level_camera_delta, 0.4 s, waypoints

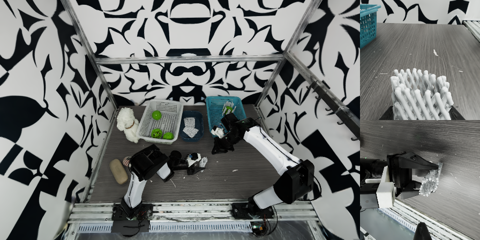R 172 719 368, -49 87 -7, 86 50 14, 0. L 125 852 359, 97 20 13, 14 -1 -99, 49. Camera 907, 0 78 63, 100 0 0

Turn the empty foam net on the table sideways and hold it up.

R488520498499501499500 L500500500501500500501
